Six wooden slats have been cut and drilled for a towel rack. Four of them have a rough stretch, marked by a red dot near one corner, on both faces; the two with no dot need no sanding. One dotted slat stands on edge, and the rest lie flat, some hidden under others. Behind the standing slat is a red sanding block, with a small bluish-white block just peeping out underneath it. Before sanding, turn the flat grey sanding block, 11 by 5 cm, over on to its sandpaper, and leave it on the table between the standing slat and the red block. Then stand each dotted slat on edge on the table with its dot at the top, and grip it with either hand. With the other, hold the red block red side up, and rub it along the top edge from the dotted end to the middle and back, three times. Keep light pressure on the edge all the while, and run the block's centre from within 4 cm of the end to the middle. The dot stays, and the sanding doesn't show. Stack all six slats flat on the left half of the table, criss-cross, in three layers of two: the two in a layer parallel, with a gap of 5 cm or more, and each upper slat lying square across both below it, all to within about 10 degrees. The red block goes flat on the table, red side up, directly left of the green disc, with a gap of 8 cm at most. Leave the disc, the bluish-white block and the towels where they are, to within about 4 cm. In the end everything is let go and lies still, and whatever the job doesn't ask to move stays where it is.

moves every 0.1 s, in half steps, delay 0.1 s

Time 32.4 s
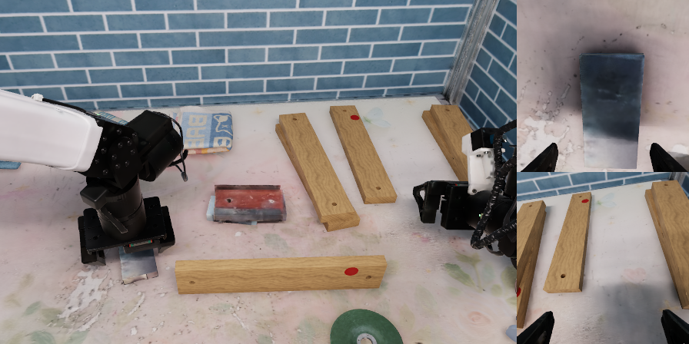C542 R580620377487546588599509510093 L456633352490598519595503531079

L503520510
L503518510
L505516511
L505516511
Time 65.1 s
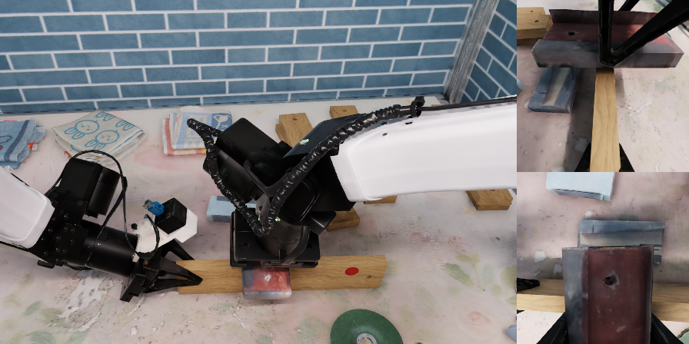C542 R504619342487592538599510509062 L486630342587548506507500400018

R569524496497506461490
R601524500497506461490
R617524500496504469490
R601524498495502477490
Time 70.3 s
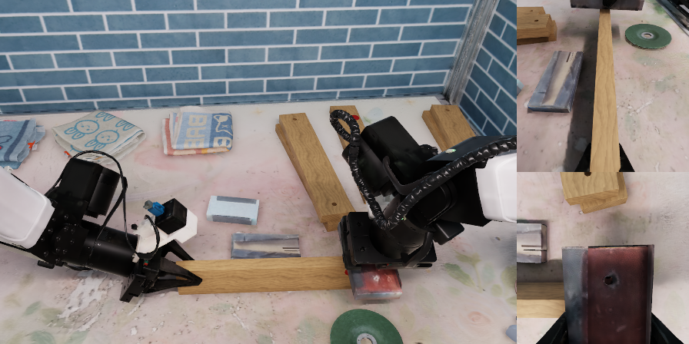C542 R541621343495592540600502507062 L485630342587548506507501400018

R405516485491502507490
R409518485491506505490
R441518488492506503490
R443518490492508501490
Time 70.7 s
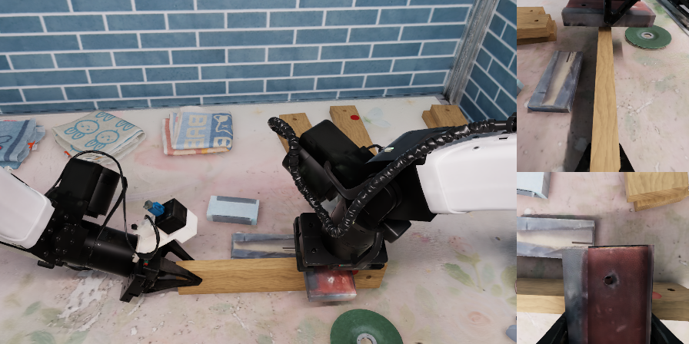C542 R525620342491592539599505510062 L485630342587548506507501400018

R441518488492508499490
R425518486492504499490
R428520484492504497490
R441520486493506495490
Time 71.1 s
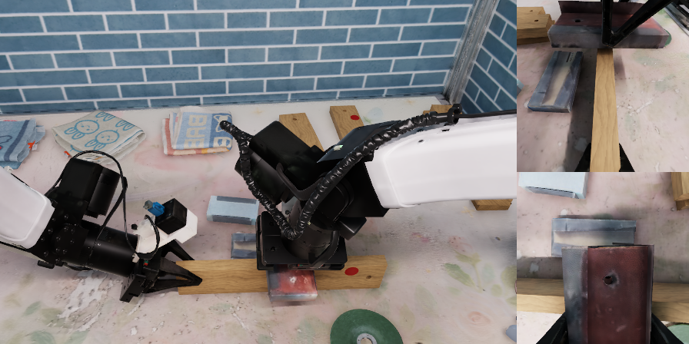C542 R511620341488592538599509509062 L485630342587548506507501400018

R449522489495506493490
R503522492495506477490
R553524495497506461490
R597524497497506461490
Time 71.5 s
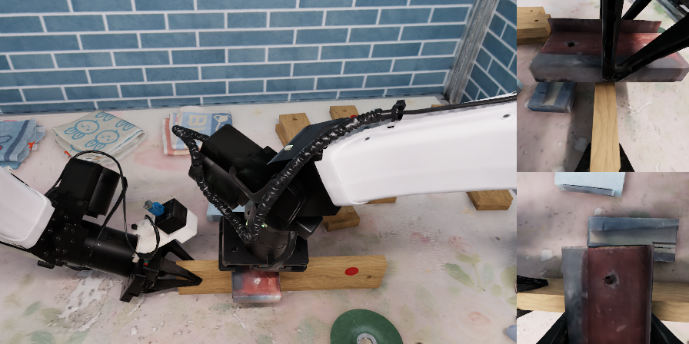C542 R503620341489592538599509509062 L485630342587548506507501400018

R617524498496504469490
R620522497495502477490
R630518498495502481490
R621518499496500483490
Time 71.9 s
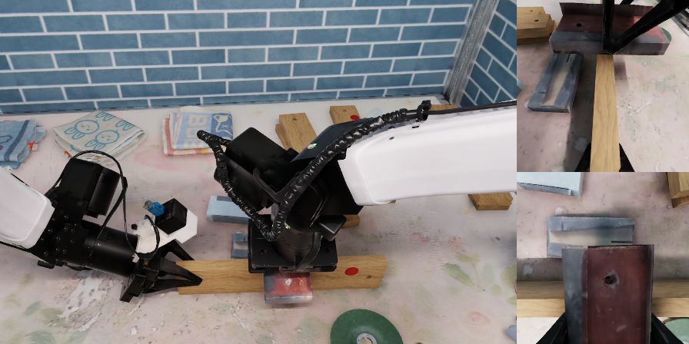C542 R515621341498592538600500505062 L485630342587548506507501400018

R616516496496496485490
R590518494496494487490
R586518494495494489490
R586518494495492491490
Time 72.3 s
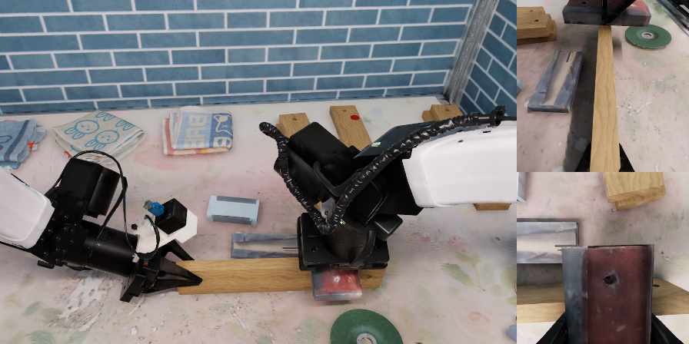C542 R532621343502592539600496504062 L485630342587548506507501400018

R594518493493494493490
R594520489491494493490
R579520487491490493490
R561522484491490495490
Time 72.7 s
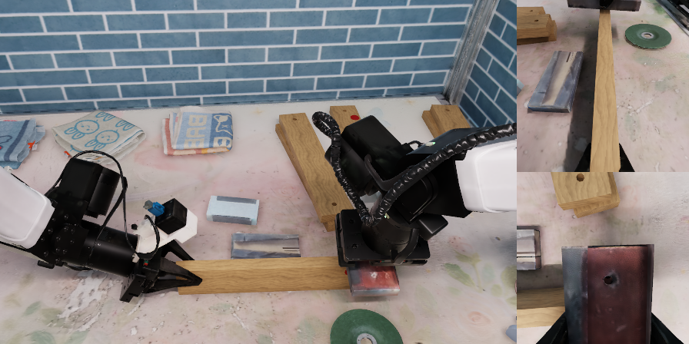C542 R544620344504592540600495502062 L485630342587548506507501400018

R546490490492490503490
R539460495490490511490
R527464492490490511490
R512478490491490507490
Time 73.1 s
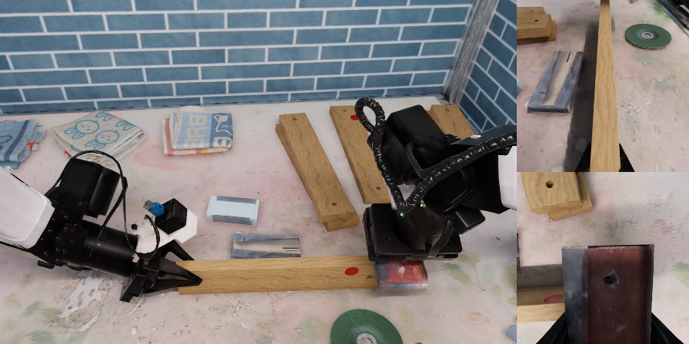C542 R552616346502591541600497502062 L485630342587548506507501400018

R501506480488488502490
R499518476486492500490
R501516480488494498490
R501516482490496499490
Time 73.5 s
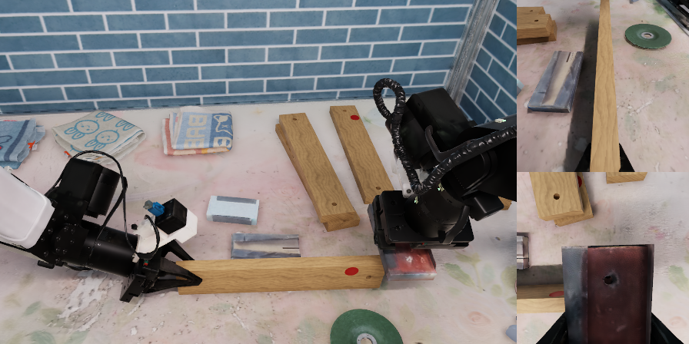C542 R553614346499592540600500504062 L485630342587548506507501400018

R502514486492496499490
R501512490494498499490
R503510492
R503510494
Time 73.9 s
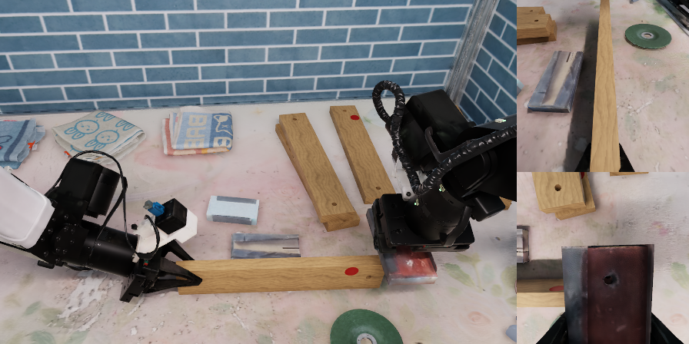C542 R553614345498592538600500506062 L485630342587548506507501400018

R503510494
R503508496
R502504498
hold
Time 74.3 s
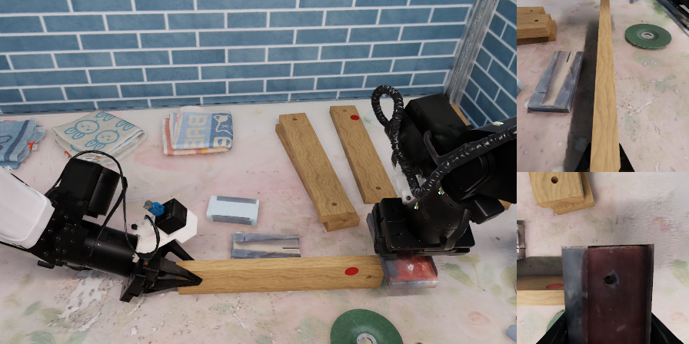C542 R553615344498593537600500506062 L485630342587548506507501400018

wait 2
R515500506500498500490
R531500512
R554504522500494500490
R567506528502488500490
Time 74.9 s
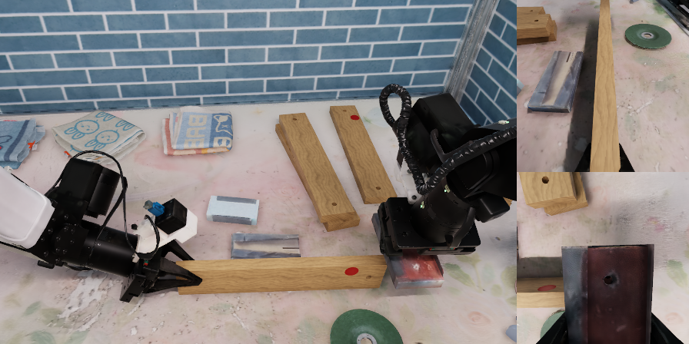C542 R558616345499594535600499505062 L485630342587548506507501400018

R565506529502484500490
R549528525504482501490 L500500500500500500527
R531552521502480500490 L500500500500500500527
R520560517502482502490 L500500500500500500522
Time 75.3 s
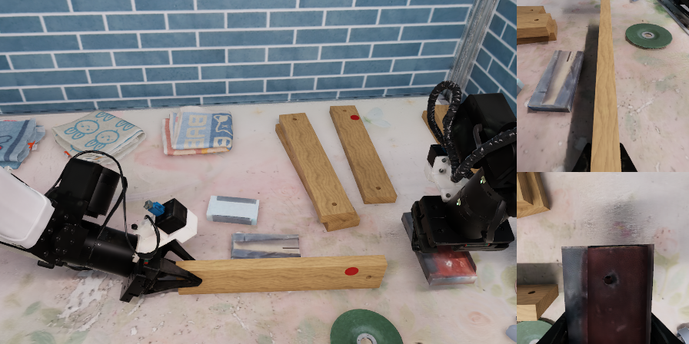C542 R569621347499594533600498508062 L485630343587549507508500400043

R508564517504488503490 L502498498
R497560524512490504490 L503496496
R492548525514494504490 L496482501505502497500
R492534525512496504490 L489466507509502495500
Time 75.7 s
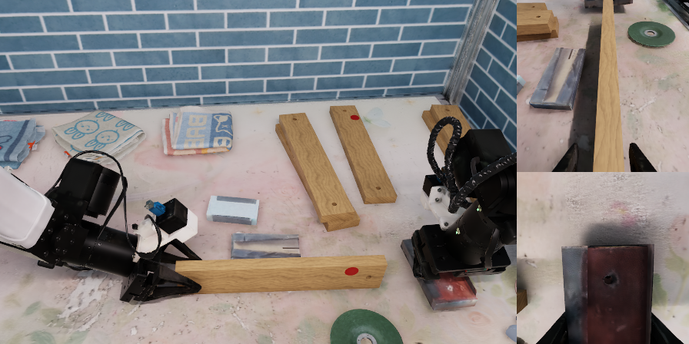C542 R571632345498596529599498512062 L485631343586550507508500400044

R494516531514498504490 L479446503507502495500
R495514523512498504490 L472434498503504496500
R496514512506498503490 L467434489498506498540
R497514506 L467442477494506501540
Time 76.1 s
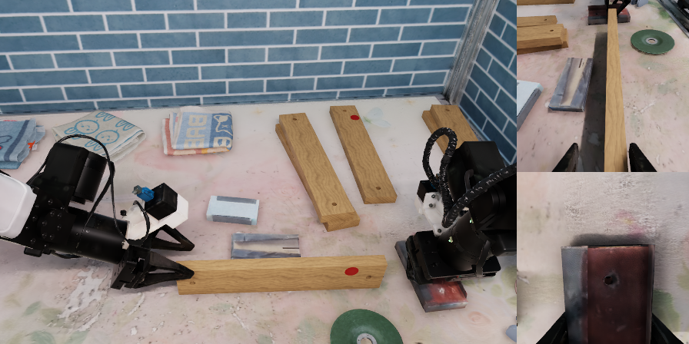C542 R570635348497594534599498513062 L482622345587549511510505401053

R500512502 L472458472497504508531
R500512502 L478468473500504512511
R500512502500500500519 L483474479508502515506
R500512502500500500519 L483480490515498520500
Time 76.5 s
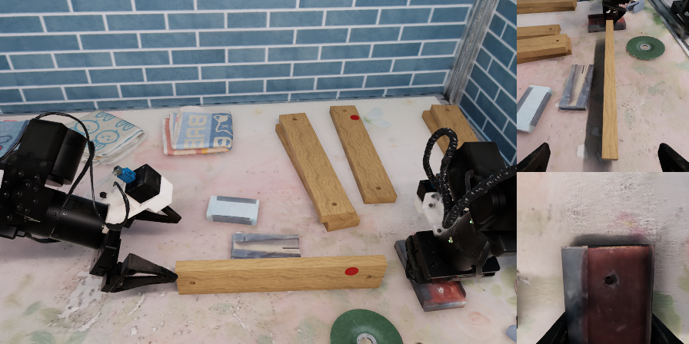C542 R570635349496594535599499513063 L478614342585551512509508401093

R500512502500500500517 L485484494519496523500
R500504502 L484486498521494523500
R499482504502500500500 L484490498521494525500
R499458506504500501500 L484492498519494525500
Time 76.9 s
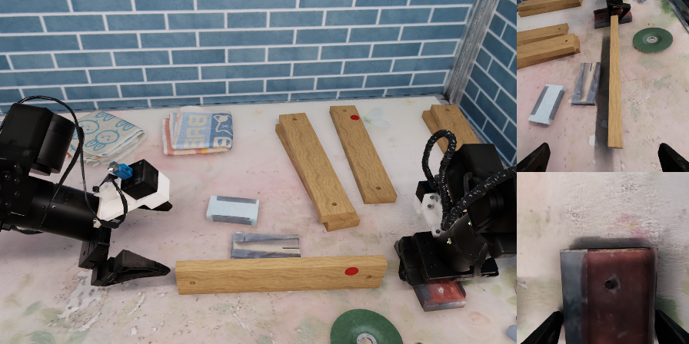C542 R570636349496594535599499513080 L476609343579557522511522403093

R497428506504498501500 L484494496517494525500
R495400507504496501500 L484496496517494525500
R495402509506494501500 L486498498513496520500
R486418498504482503473 L486496500515496522500
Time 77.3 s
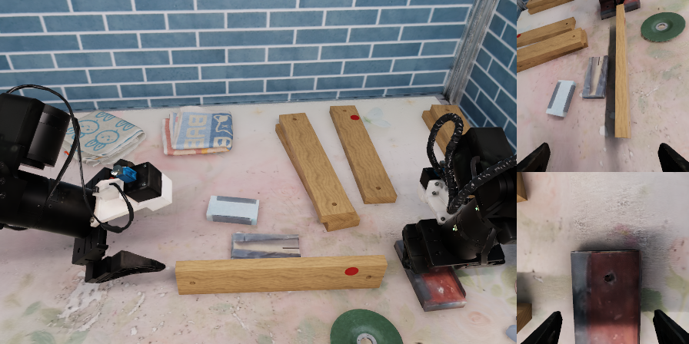C542 R570628351496593537599499514080 L474606343573561529511531406093

R476436483499470504473 L484494500517494523500
R462444481499458506486 L484488500521494525500
R453444487503450508500 L483482504525494526500
R447450491507444509500 L481484503525492526500
